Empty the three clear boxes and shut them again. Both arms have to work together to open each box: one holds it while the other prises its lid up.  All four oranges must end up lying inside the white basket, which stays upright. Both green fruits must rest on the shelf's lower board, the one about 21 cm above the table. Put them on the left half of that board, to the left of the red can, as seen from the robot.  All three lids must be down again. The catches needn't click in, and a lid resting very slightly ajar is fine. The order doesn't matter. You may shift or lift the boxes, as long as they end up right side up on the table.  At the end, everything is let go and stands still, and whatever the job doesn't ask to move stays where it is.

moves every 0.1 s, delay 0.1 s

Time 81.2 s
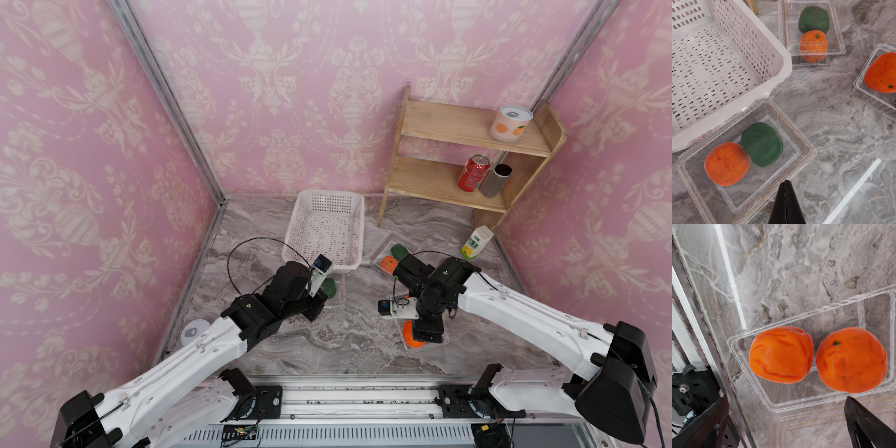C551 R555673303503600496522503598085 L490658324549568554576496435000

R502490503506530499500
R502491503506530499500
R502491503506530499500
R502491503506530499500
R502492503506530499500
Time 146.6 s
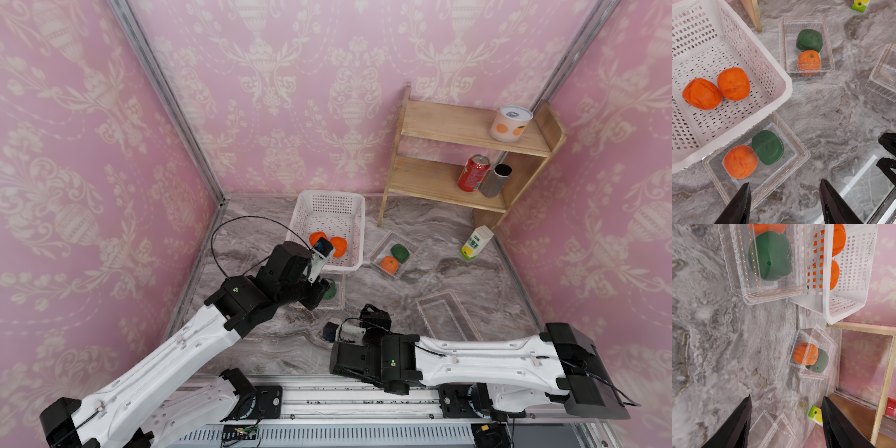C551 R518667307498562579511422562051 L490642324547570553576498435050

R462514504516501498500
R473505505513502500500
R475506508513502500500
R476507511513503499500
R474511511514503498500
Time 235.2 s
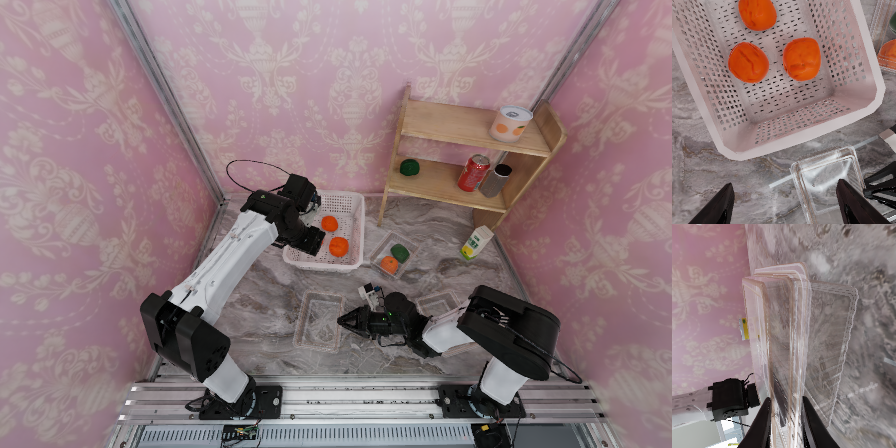C551 R501685310407534514533594491022 L479643351517593534592498460073

R501501499500500499495
R501501499500500499495
R486501500499499499495
R471502501499499499505
R472501501
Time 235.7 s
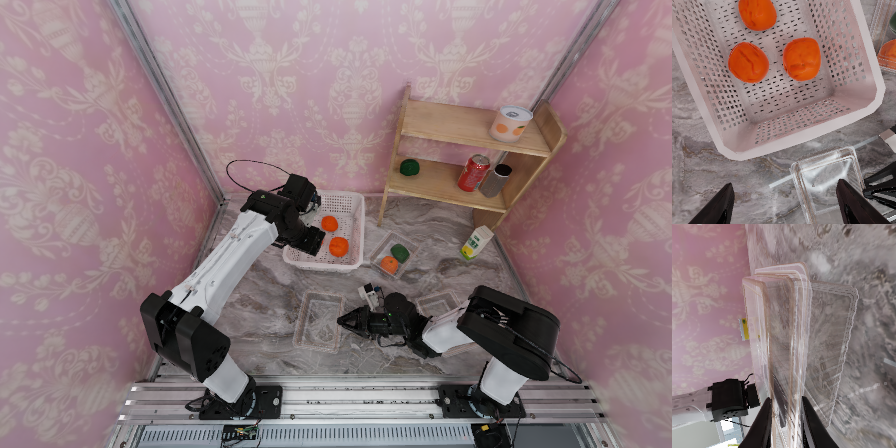C551 R499685309407534514533594491021 L479643351517593534592498460073

R468502503
R466502505
R468502506
R466502505499501499500
R465503505
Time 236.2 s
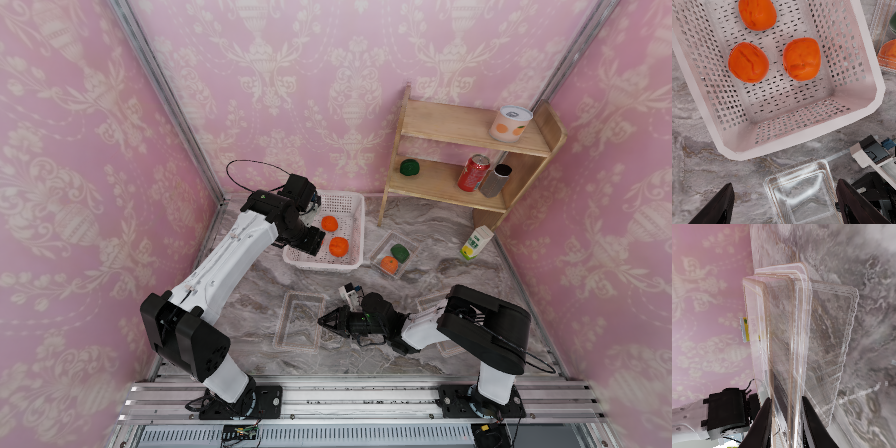C551 R485685309407534512533594492021 L479643351517593534592498460073

R469503505
R466503504499500499500
R464503505
R469503506
R466504505
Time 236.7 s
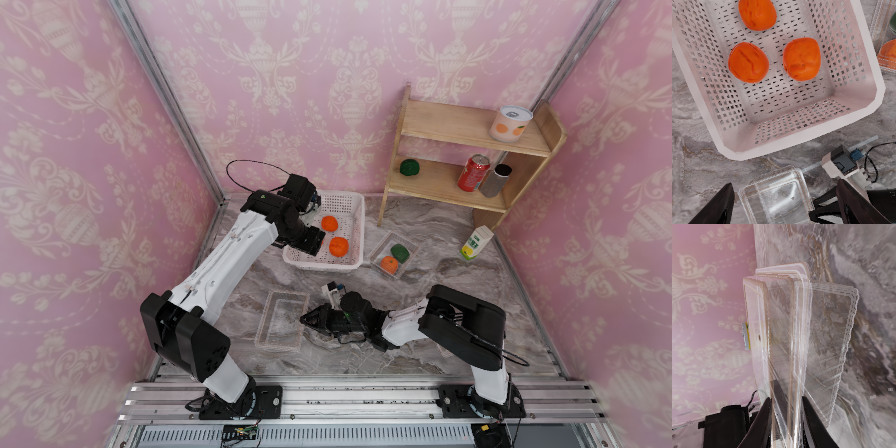C551 R470685311406533511532595493021 L479643351517593534592498460073

R465504506
R469504506
R470505506
R473505506498501497500
R471505508
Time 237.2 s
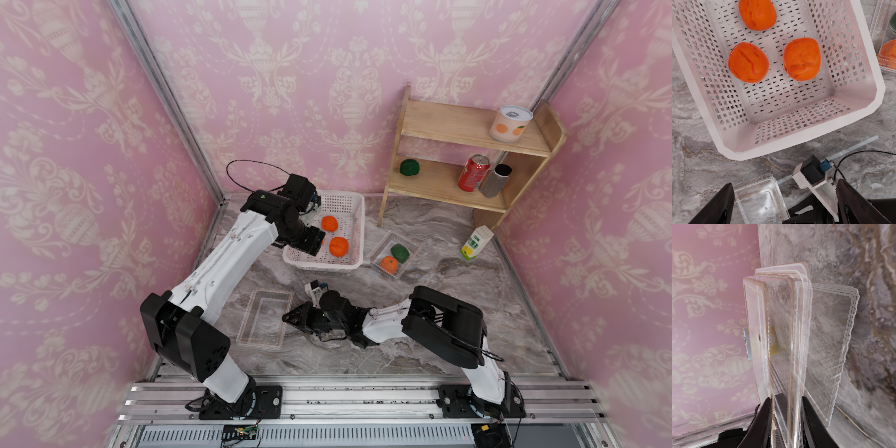C551 R458685313406533511532595493021 L479643351517593534592498460073

R478505506499500497500
R483506504
R485506504
R486506504
R487506503
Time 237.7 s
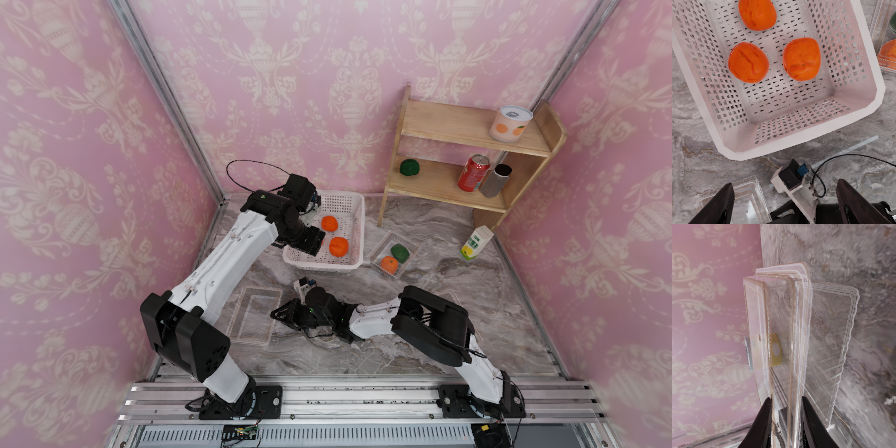C551 R451685315406533511532594493021 L479643351517593534592498460073

R489506502
R489506502
R489506502
R489506502
R493507502
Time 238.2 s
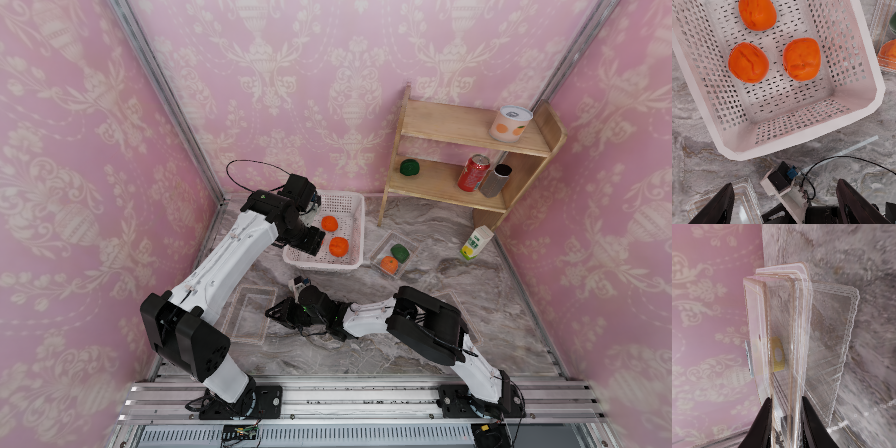C551 R447685316406533511533594493021 L479643351517593534592498460073

R496507501
R497506501
R498507501
R498507501
R499506500
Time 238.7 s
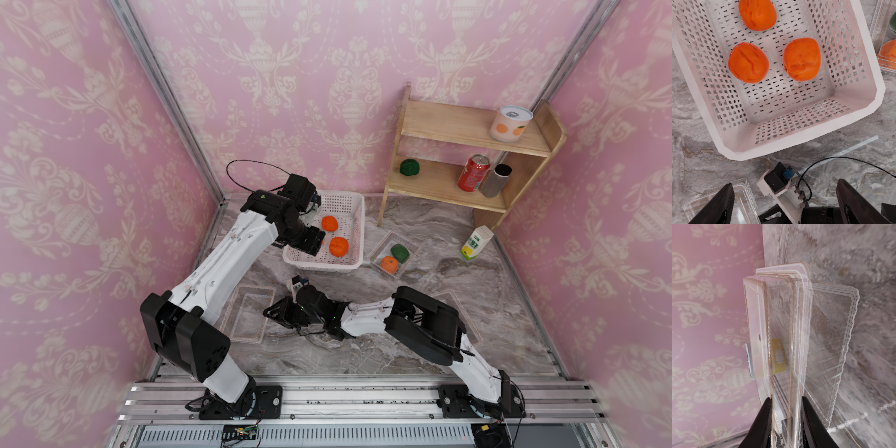C551 R446685316406533511533594493021 L479643351517593534592498460073

R500506499
R501506499
R501506499
R501506499
R501506499
R502506499
R502506499
R502506499
R502506499
R502506499499500499530
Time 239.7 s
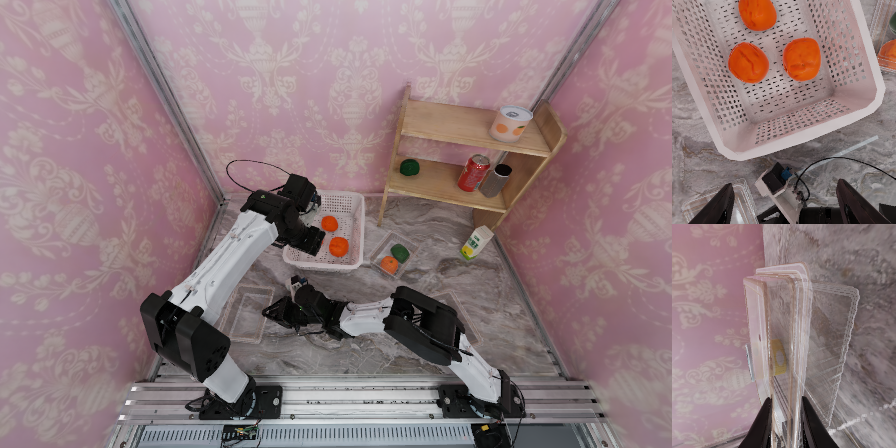C551 R445685316406533511533594493021 L479643351517593534592498460073

R502505499499500499530
R501502500499500500518
R499493501
R499493501
R499493501
R499493501
R499493500
R512489499
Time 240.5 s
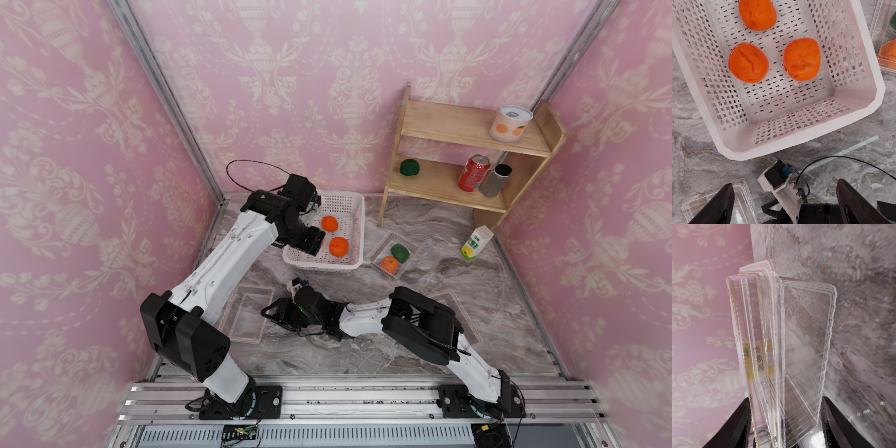C551 R446688316407536511535593491050 L479643351517593534592498460073

R524484497
R536479496503500498500
R539472495505499496500
R526467501507499499500
R525460503510498499500
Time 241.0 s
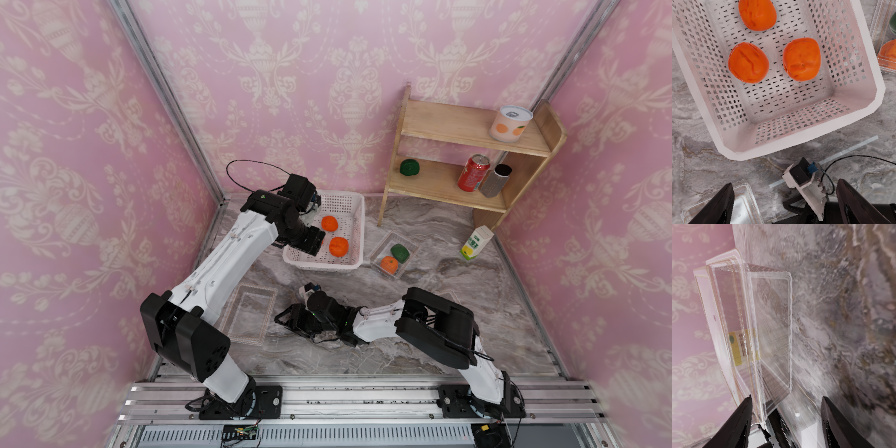C551 R459688311410543510542590490050 L479643351517593534592498460073

R528462503511497497500
R534467500511497494500
R536466500512497494500
R538467500513497493500
R541470498513496492500
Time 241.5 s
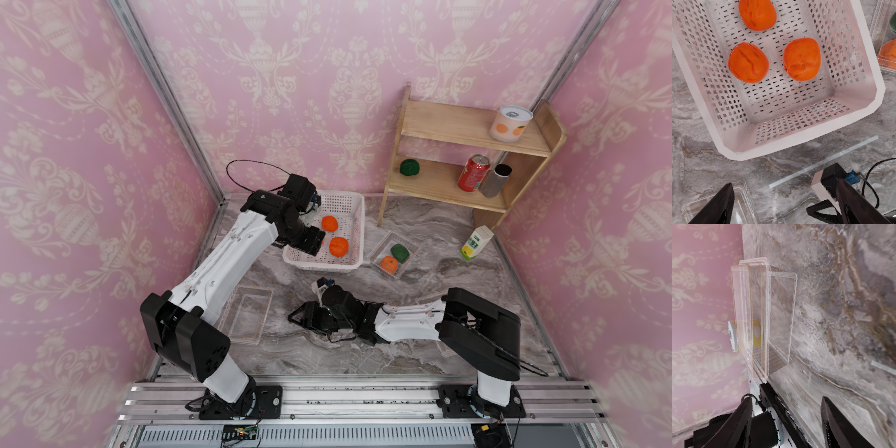C551 R472679309414549511549587500050 L479643351517593534592498460073

R543471500513497492500 L504501499502503501500
R543472500514497492500 L507503498503506501500
R544474500514497491500 L510505498504509502500
R531480501511497493500 L508504496503507502500
R531481501510497493500 L511502495505510502500
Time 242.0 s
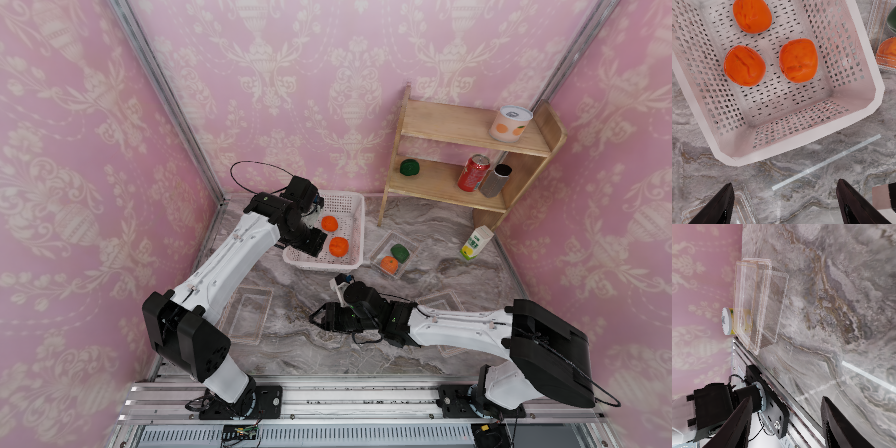C551 R486671306418556514557581511050 L481645352518592534590499456073

R535483500511497493500 L512502495507512503500
R543480499512498492500 L515504494508515504500
R532480501510498495500 L511502496507511503500
R532479502511498495500 L511502498508511503495
R536482501511498493500 L511502498509512503495
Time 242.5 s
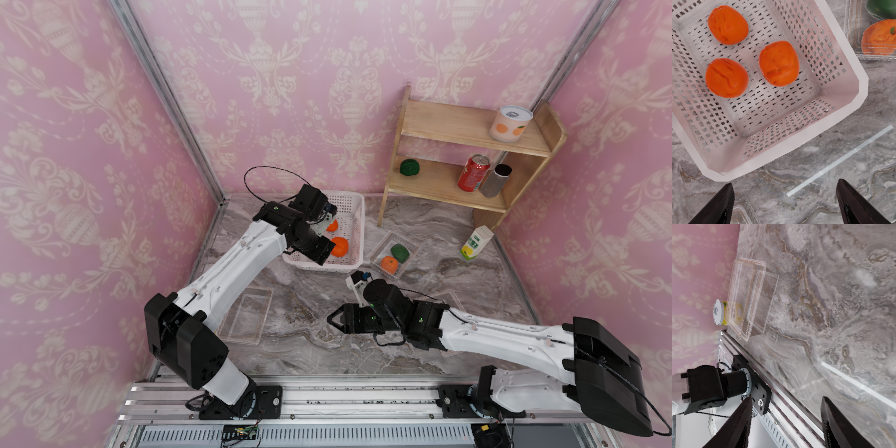C551 R499666305423561517563575521050 L486647350520591537582505443072

R544480499512498491500 L515504496510515504494
R532481500510498494500 L512501497508511503494
R533483501511498493500 L512500498509511503494
R538487501511498492500 L512501499510512503494
R546483501512498491500 L515504496510514504494
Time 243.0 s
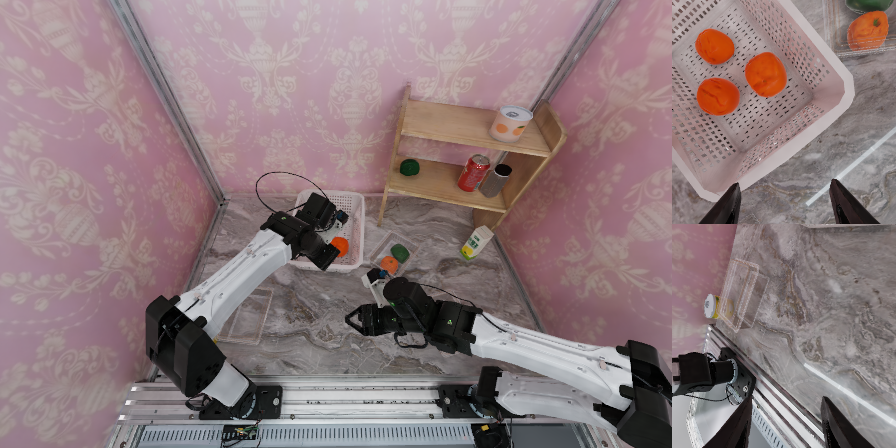C551 R512661304428566521569566529050 L492650348523589541572513432062

R534483501510498494500 L511501497508511503494
R534485501510498493500 L512501499509511503494
R537487502511498491500 L512501499510512503494
R545481505513499490500 L515504496511514504495
R547477509515500490500 L518504496512515504500
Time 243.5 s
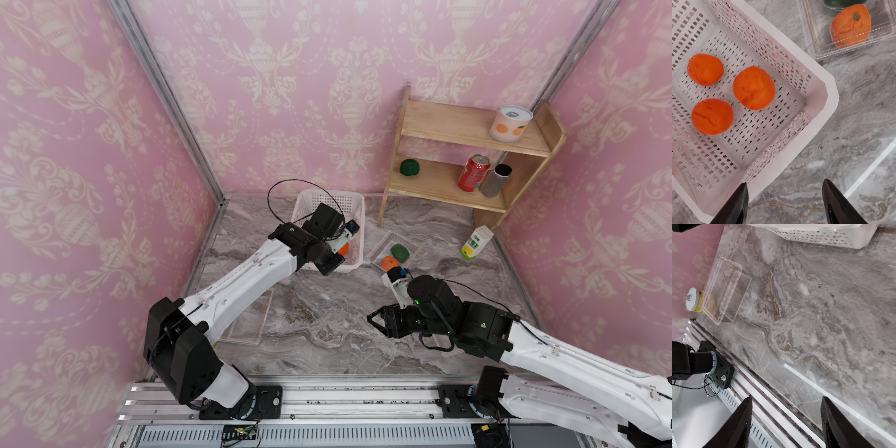C551 R525657304433570527574557535050 L497653346525586544561521424053

R546477512515500489500 L519503497513515504500
R545478515515501488500 L518502499513515504500
R543479520515502487500 L518501499513515504500
R541480524515503487500 L518501499514515504500
R537481526514503488500 L518501498514514503500
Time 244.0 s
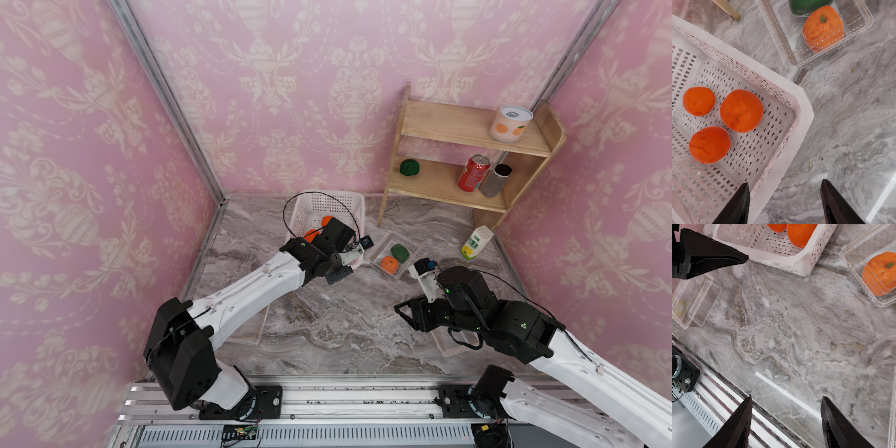C551 R544653311447574541584539538050 L505657344529583548542534416051

R534481530514503488500 L518502498514514503500
R532481533514503488500 L519501499514514503500
R530480536514504487500 L519500500514514503500
R529481538513504487500 L520500500515514503500
R529480540513504488500 L520502500514514503500
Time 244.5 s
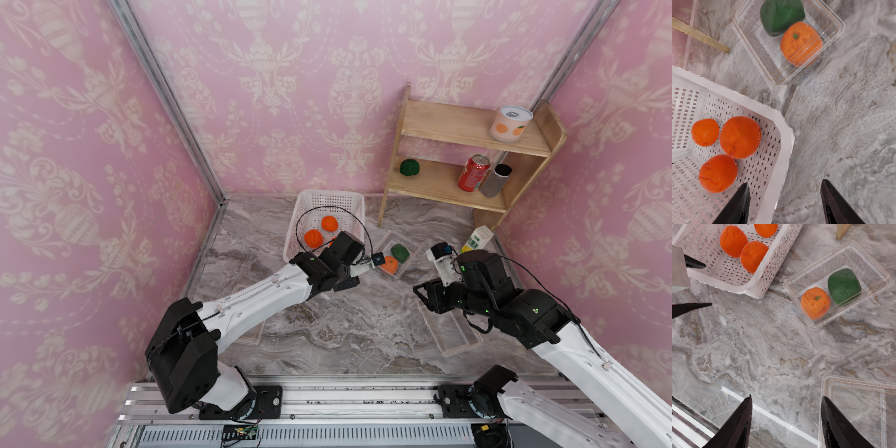C551 R557651323463576553592522534050 L512660341535577553524547415051

R528478541514504489500 L519504500514513504500
R526477540514504490500 L521506501515514504500
R523474540515503491500 L523510500516515505500
R516475530513501494500 L525514501517516506500
R509477520511500496500 L526516502517516506500
